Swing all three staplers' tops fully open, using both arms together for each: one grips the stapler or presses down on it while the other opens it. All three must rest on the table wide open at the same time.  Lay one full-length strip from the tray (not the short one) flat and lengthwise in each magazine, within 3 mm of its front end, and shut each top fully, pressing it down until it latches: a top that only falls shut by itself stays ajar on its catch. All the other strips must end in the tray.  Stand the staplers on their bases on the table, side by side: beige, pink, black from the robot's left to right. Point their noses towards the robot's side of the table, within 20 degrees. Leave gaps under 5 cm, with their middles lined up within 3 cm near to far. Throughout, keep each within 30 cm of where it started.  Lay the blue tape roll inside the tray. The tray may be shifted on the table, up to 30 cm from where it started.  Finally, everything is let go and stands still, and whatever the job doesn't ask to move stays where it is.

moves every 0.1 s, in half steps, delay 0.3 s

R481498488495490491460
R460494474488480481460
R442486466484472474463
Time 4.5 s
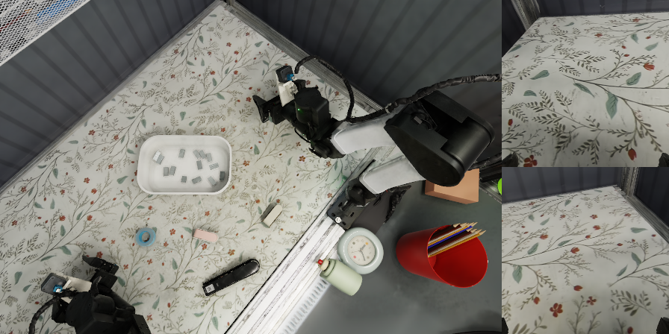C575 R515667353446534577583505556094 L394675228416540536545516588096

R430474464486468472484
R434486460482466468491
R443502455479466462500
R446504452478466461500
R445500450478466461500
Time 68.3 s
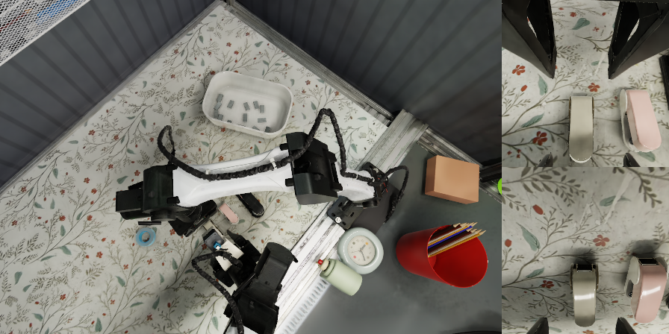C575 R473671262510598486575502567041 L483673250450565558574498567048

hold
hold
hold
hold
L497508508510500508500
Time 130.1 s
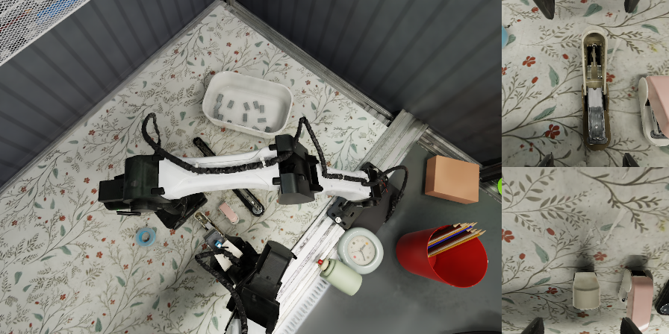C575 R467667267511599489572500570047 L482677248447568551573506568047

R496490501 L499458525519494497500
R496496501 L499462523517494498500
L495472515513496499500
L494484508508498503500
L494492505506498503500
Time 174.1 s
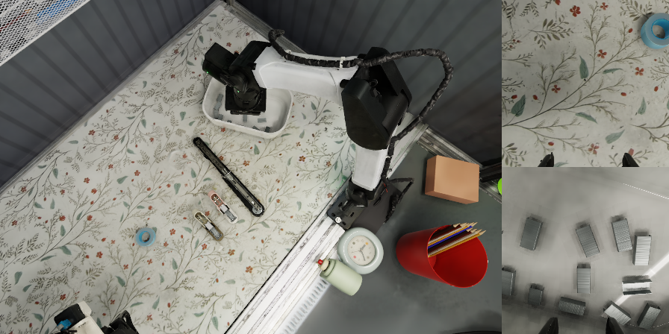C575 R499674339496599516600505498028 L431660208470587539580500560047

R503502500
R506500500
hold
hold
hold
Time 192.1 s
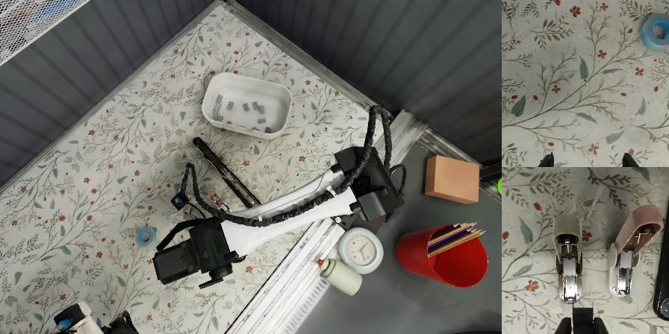C575 R481666257483595525571494570011 L431660208470587539580500560047

R493540504510500499500
R495536507510502499500
R501534510510502496500
R504534513512502495500
R504534513510502493500
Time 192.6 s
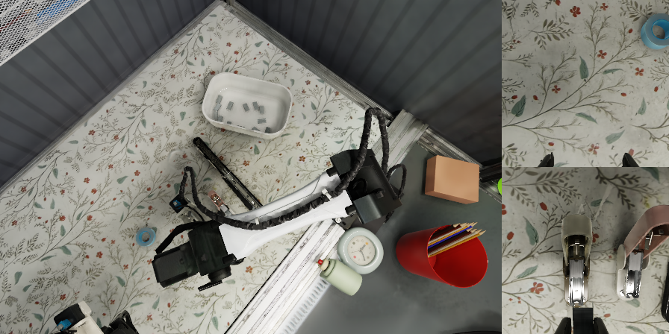C575 R479668256482595525571496570011 L431660208470587539580500560047

R504534513510500493500
R504532513510500493500
R505528512509500495500
R502516509506500497500
R500504506
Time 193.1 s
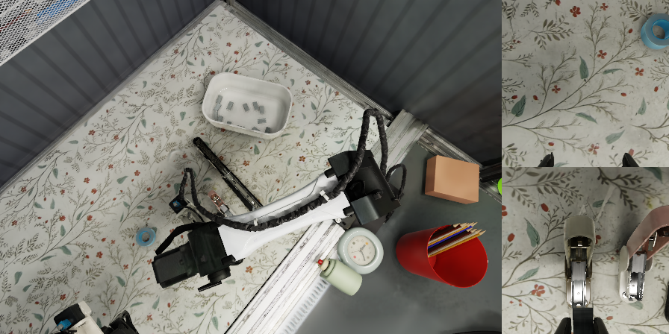C575 R479670257483595526571494570011 L431660208470587539580500560047

hold
hold
hold
hold
R502518496
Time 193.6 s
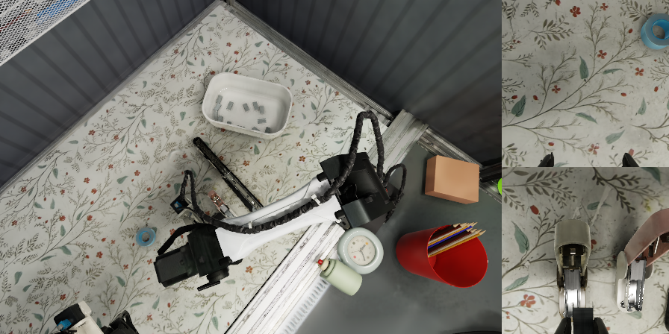C575 R479672258483594529571491570011 L431660208470587539580500560047

R506536492
R506542492
R503540489
R496528490
R495520491
R496516493
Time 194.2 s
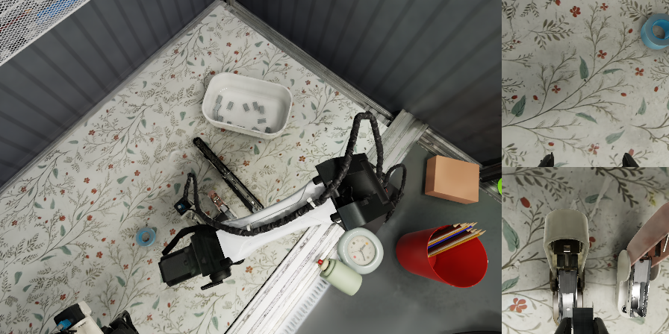C575 R480678257485594529570490570011 L431660208470587539580500560047

R497516494
R500514497
R502512496
R500508494
R499506493
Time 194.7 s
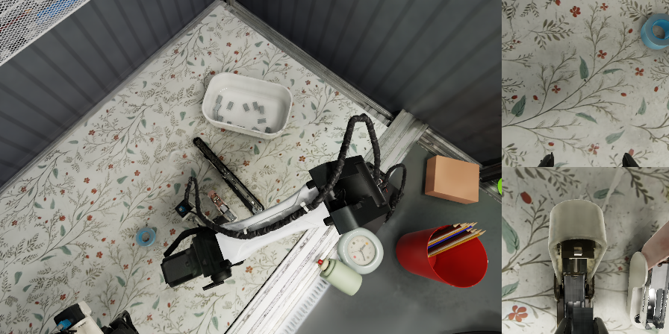C575 R479681256483594529571491570011 L431660208470587539580500560047

R499506493
R496504493
R495502491
R493500490
R492498488
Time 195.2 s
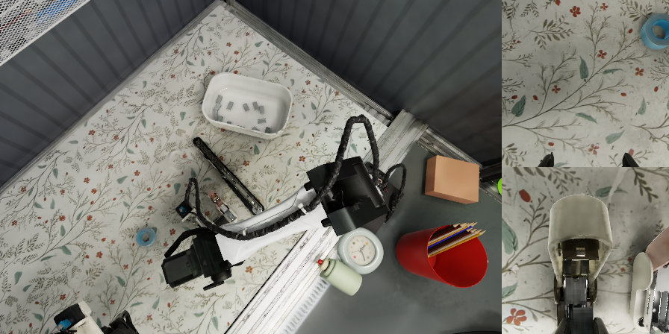C575 R479682256483594529571491570011 L431660208470587539580500560047

R491498487
R489498488
R489498488
R495498488
R499496490
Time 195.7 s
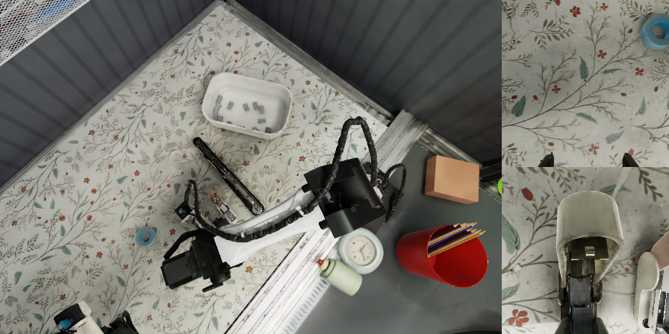C575 R479682255483594529571491570011 L431660208470587539580500560047

R503494489
R505496488
R505496488
R508496488
R506496489
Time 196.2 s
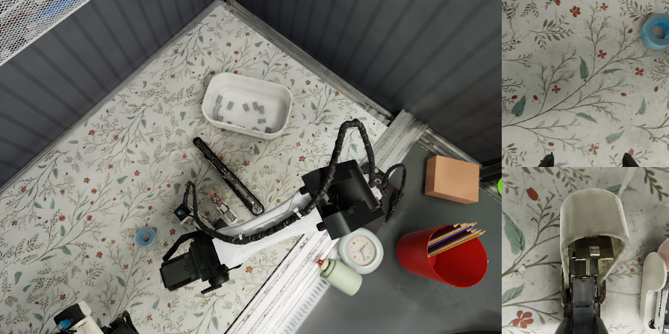C575 R478682255483594529571491570011 L431660208470587539580500560047

R506496492
R505496493
R505496493
R505496493
R505496493
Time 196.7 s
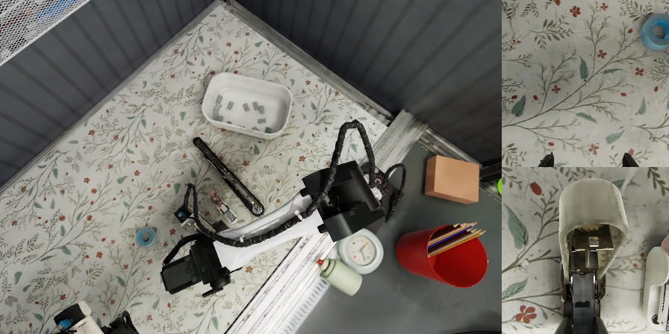C575 R479682254483594529571491570011 L431660208470587539580500560047

R504496496
R504496496
R503496497
R503498497
R503496497
R500496497
R500496497
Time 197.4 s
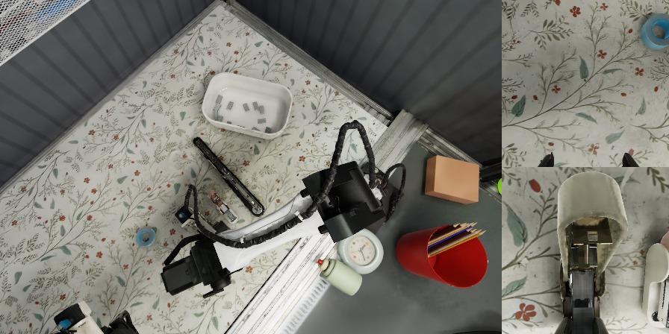C575 R479682254483594530571491570011 L431660208470587539580500560047

R499496499
R499496499
R497496500
R497496500
R497496500
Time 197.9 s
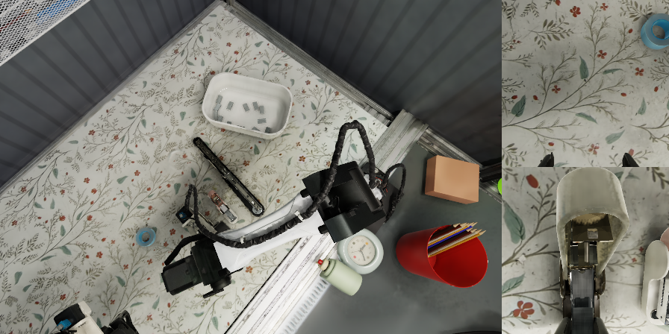C575 R480682253484594529571491570011 L431660208470587539580500560047

R497496500
R497496500
R497496500
R497496500
R497496500
R497496500
R497496500
R497496500500502503513
R497496500501502501513
R497496500501502501509
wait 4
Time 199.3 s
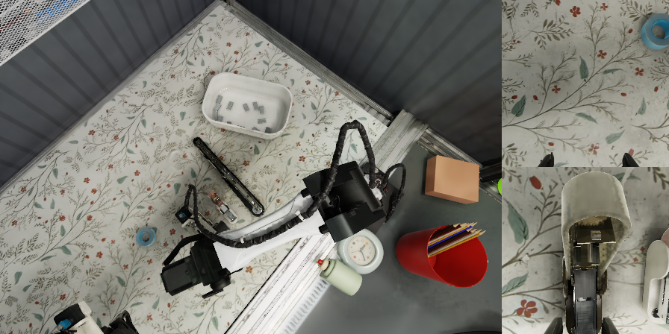C575 R479682253483594529571492570022 L431660208470587539580500560047

hold
R501500501
R501496501
R501488501
R501480501
R500458503
R501440504
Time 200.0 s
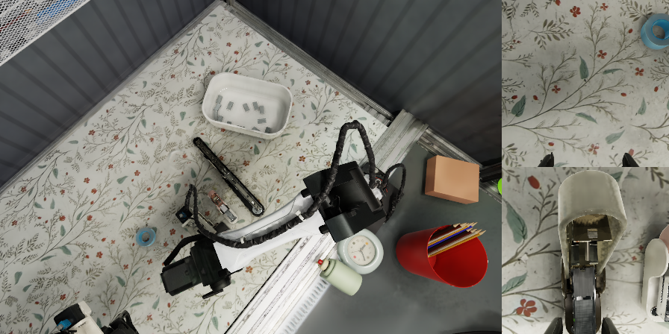C575 R480682253484594529572491569022 L431660208470587539580500560047

R508418530
R517406558500502500500
R524428583500504497500
R523452600499506496500
R524482592497506494500
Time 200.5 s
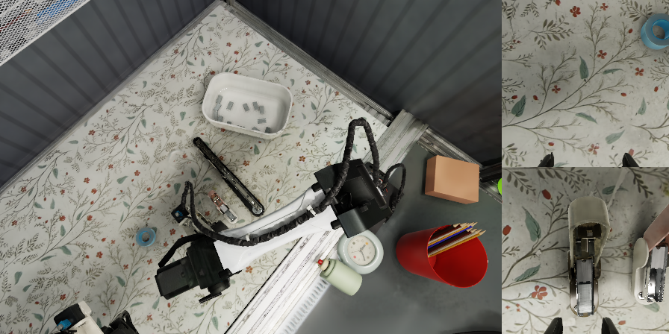C575 R480671254482594528572493569022 L431660208470587539580500560047

R531508588498504491500
R531518582496504490500
R525518585493506493500
R520514585492506497500
R517514584490506498500
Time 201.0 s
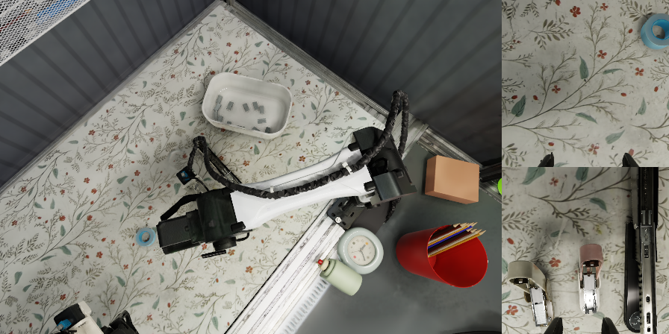C575 R483662271484594529577494564022 L431660208470587539580500560047

R517514582492504500500
R515516583490504501500
R517516582490504501500
R514516581490504501500
R514514581490504501500
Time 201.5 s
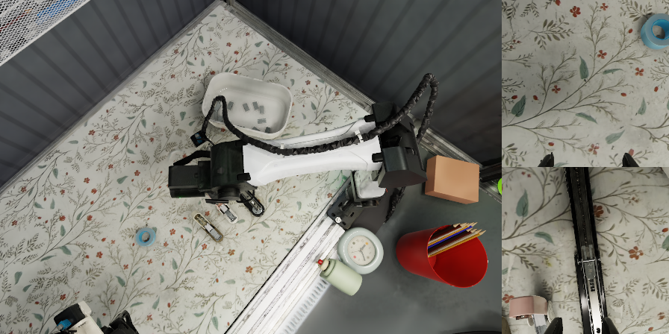C575 R488662292489596527583494556022 L431660208470587539580500560047

R514516581490504501500
R516516580490504501500
R516516580490502501500
R516514580490502501500
R513514580490502501500
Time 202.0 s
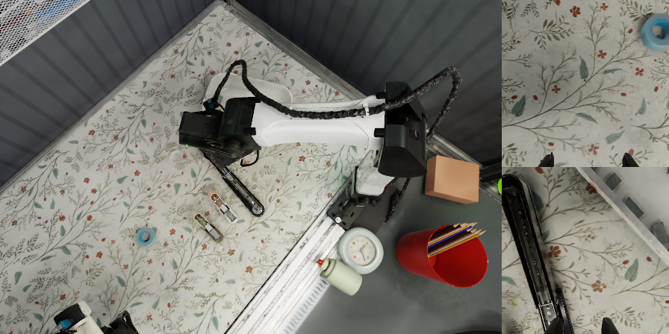C575 R492663310491597525588496548022 L431660208470587539580500560047

R508514584491504502500
R504514585490504504500
R503520587490504501500
R504524585489502499500
R506524581489502499500
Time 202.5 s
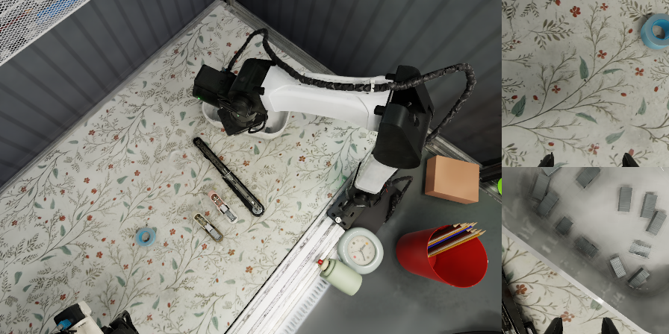C575 R497662325492597522591498541022 L431660208470587539580500560047

R508524571489502499500
R505524547489498499500
R500538527490496498500
R498550515490496498500
R496556514492496500500
